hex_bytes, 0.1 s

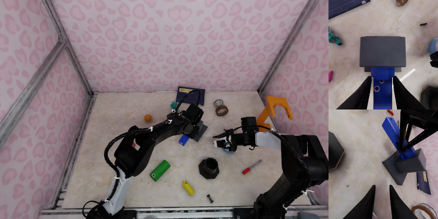R 266 819 457, -73 61 30, -15 -57 80, 30. L 133 795 502, 29 87 39, 81 0 -59, 46. Camera 871, 0 78 63, 100 0 0

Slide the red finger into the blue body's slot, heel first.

800800800800800800ADC7EC7C17AD8297DD7A47F8
